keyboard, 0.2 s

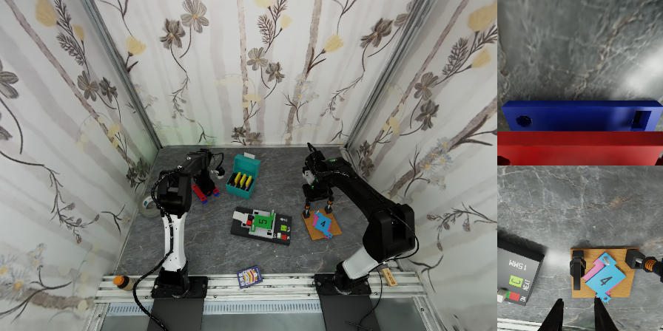R 270 758 432, -1 100 8, 98 -1 21, 29. L -219 892 560, -2 100 -2, 63 0 -78, 60. Camera 908, 0 78 63, 100 0 0

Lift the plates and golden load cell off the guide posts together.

L> f1 z22
